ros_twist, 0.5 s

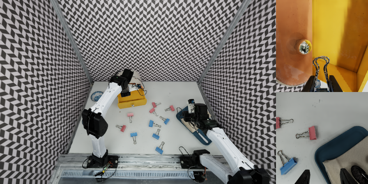R 291 -278 145, 69 5 -72, 9 -100 1, 46. L 424 168 227, 45 5 -89, -86 -23 -45, 20. Camera -103 64 880, 63 1 -78, 1 -100 -1

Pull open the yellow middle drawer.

right_twist: {linear: {x: 0.000, y: 0.000, z: 0.001}, angular: {x: 0.00, y: 0.00, z: 0.00}}
right_gripper: {position: 0.046}
left_twist: {linear: {x: 0.002, y: 0.000, z: -0.004}, angular: {x: 0.01, y: 0.00, z: -0.02}}
left_gripper: {position: 0.005}
